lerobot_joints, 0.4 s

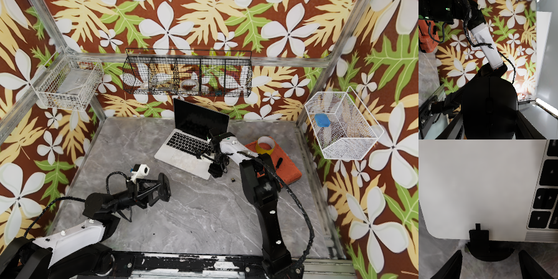R joints 25 130 102 -58 -4 -45, 400 -104 19, 2 7 -100, 93 -36 -1, 66. L joints -20 64 9 76 51 -107, 198 90 258, 27 -94 22, -5 22 98, 56. Camera -88 -75 888, 61 1 -79, 3 -100 0
{"right_j1.pos": 24.5, "right_j2.pos": 130.0, "right_j3.pos": 101.6, "right_j4.pos": -58.1, "right_j5.pos": -3.7, "right_j6.pos": -44.7, "right_grip.pos": 70, "left_j1.pos": -19.9, "left_j2.pos": 64.0, "left_j3.pos": 9.3, "left_j4.pos": 76.2, "left_j5.pos": 50.7, "left_j6.pos": -107.5, "left_grip.pos": 60}

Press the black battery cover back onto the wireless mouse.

{"right_j1.pos": 24.5, "right_j2.pos": 130.2, "right_j3.pos": 100.4, "right_j4.pos": -56.7, "right_j5.pos": -3.7, "right_j6.pos": -44.3, "right_grip.pos": 70, "left_j1.pos": -19.9, "left_j2.pos": 64.0, "left_j3.pos": 9.3, "left_j4.pos": 76.2, "left_j5.pos": 50.7, "left_j6.pos": -107.5, "left_grip.pos": 49}
